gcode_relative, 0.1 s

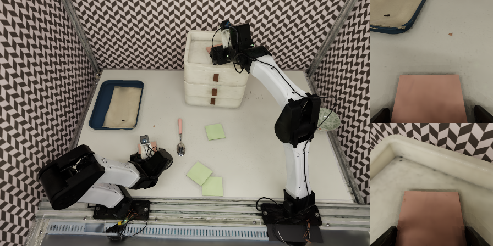R 568 -59 262, 78 32 -54, 38 -93 0, 76. L 229 233 15, 81 21 -55, 24 -97 -1, 93. Camera -198 47 859, 57 4 -82, 3 -100 -2

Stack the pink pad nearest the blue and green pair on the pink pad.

T1 G91 G1 X0.0 Y0.0 Z0.0 A0.0 B0.0 C0.0 S40.1
T2 G91 G1 X0.0 Y0.0 Z0.0 A0.0 B0.0 C0.0 S89.7
